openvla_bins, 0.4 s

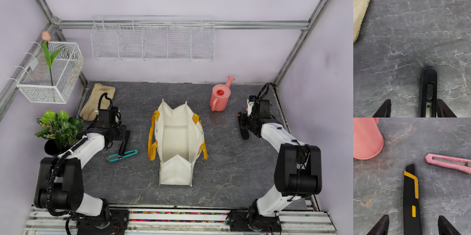R 345 10 985, 6 -10 99, 100 0 -6, 57. L -280 67 966, -4 0 100, 100 5 4, 51. Camera 921, 0 -55 -83

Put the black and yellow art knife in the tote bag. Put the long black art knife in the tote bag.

129 124 129 76 121 128 158 134 139 117 77 133 136 139
